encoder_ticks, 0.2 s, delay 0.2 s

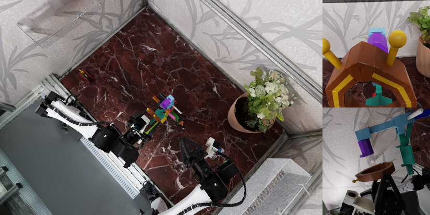R joints -10 84 87 -88 -82 19, 269 -182 356, 19 97 -14, -27 -9 -96, 46. L joints -75 93 84 -28 -74 -35, 252 -25 327, 98 2 -18, 2 -100 -3, 67. Camera 179 -152 1166, 15 15 -98, 71 -70 0
1937,3006,3039,1048,1117,2270,46,1191,3108,3003,1728,1212,1653,67

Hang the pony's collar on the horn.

1937,3006,3039,1048,1117,2270,46,1227,3090,2956,1901,1245,1827,26
